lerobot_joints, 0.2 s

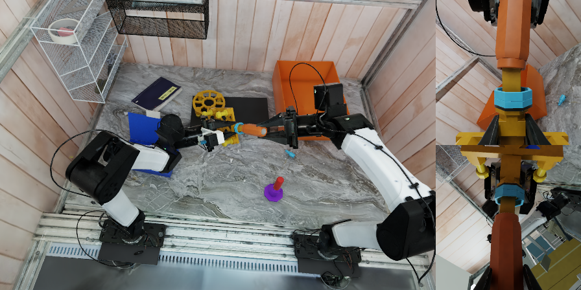R joints 19 75 63 -33 -70 86, 233 -63 296, -6 97 -23, -62 -21 -75, 29. L joints -28 91 31 68 46 39, 282 14 228, 27 -96 9, -66 -25 -71, 22. Camera -186 33 894, 52 3 -85, 7 -100 1
{"right_j1.pos": 19.0, "right_j2.pos": 74.7, "right_j3.pos": 63.2, "right_j4.pos": -33.0, "right_j5.pos": -69.9, "right_j6.pos": 85.9, "right_grip.pos": 32, "left_j1.pos": -27.5, "left_j2.pos": 90.9, "left_j3.pos": 30.5, "left_j4.pos": 68.1, "left_j5.pos": 45.8, "left_j6.pos": 39.0, "left_grip.pos": 24}

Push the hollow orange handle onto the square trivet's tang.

{"right_j1.pos": 15.6, "right_j2.pos": 70.7, "right_j3.pos": 61.6, "right_j4.pos": -33.2, "right_j5.pos": -74.2, "right_j6.pos": 83.5, "right_grip.pos": 19, "left_j1.pos": -26.2, "left_j2.pos": 90.6, "left_j3.pos": 30.2, "left_j4.pos": 66.9, "left_j5.pos": 44.0, "left_j6.pos": 37.4, "left_grip.pos": 0}
